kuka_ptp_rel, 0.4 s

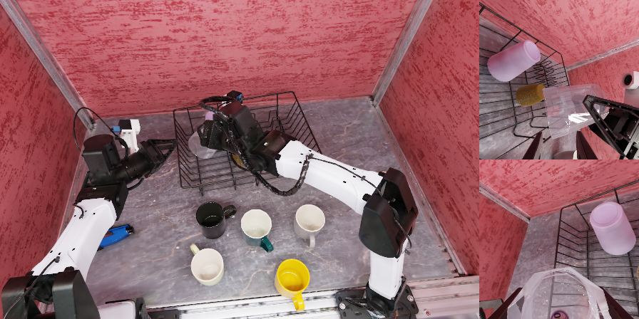R joints 44 111 98 -16 8 45, 426 82 255, 71 50 -50, 18 -81 -55, 68. L joints 2 77 50 7 47 -48, 388 190 255, 65 -71 -25, -19 -48 86, 32. Camera -82 43 854, 56 -4 -83, -9 -100 -2

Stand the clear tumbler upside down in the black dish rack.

R: PTP_REL {A1 1.31, A2 20.11, A3 22.19, A4 -8.18, A5 4.53, A6 -15.99}
R: GRIP(26.5)
L: PTP_REL {A1 0.05, A2 0.04, A3 -0.06, A4 0.11, A5 0.32, A6 0.09}
